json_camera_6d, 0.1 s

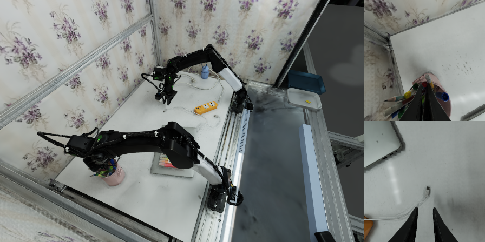R -100 -119 1018, -17 83 54, -86 -39 33, 29. L -356 170 678, -46 35 82, 61 -55 57, 11. Camera 770, 0 -64 -77
{"right": {"position": [-0.100, -0.119, 1.018], "rotation": [-0.487, 0.404, -0.774, -0.857, -0.392, 0.335], "gripper": 0.029}, "left": {"position": [-0.356, 0.170, 0.678], "rotation": [-0.645, -0.763, -0.040, 0.610, -0.546, 0.574], "gripper": 0.011}}

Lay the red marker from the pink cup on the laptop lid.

{"right": {"position": [-0.100, -0.119, 1.018], "rotation": [-0.487, 0.404, -0.774, -0.857, -0.392, 0.335], "gripper": 0.030}, "left": {"position": [-0.357, 0.175, 0.682], "rotation": [-0.657, -0.753, -0.039, 0.602, -0.555, 0.574], "gripper": 0.011}}
